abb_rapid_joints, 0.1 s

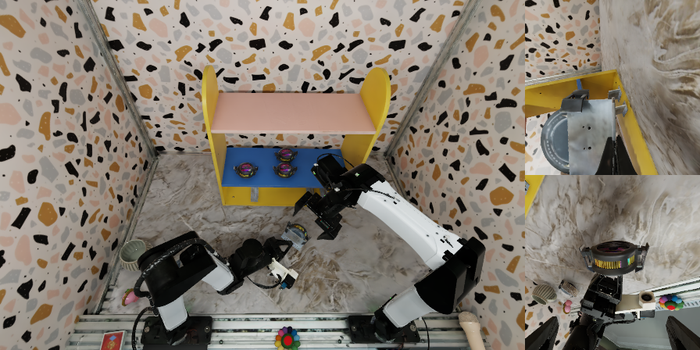R joints 33 91 89 -75 -19 75, 241 -81 219, -1 39 -92, -64 -71 -29, 94. L joints -54 101 23 63 4 96, 232 -36 101, 50 -82 -26, -6 26 -96, 2. Camera -116 65 880, 64 -1 -77, -1 -100 1
T_ROB_R: MoveAbsJ [32.9,91.3,89.3,-75.4,-19.4,75.1], vmax, fine, tool0;
T_ROB_R: g_MoveTo 94.1;
T_ROB_L: MoveAbsJ [-53.8,100.6,22.7,62.7,4.4,96.1], vmax, fine, tool0;
T_ROB_L: g_MoveTo 2.3;

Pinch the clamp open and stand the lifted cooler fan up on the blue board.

T_ROB_R: MoveAbsJ [33.5,91.7,86.8,-73.4,-19.3,75.9], vmax, fine, tool0;
T_ROB_R: g_MoveTo 94.9;
T_ROB_L: MoveAbsJ [-51.8,101.3,21.2,71.9,11.3,103.0], vmax, fine, tool0;
T_ROB_L: g_MoveTo 0.0;
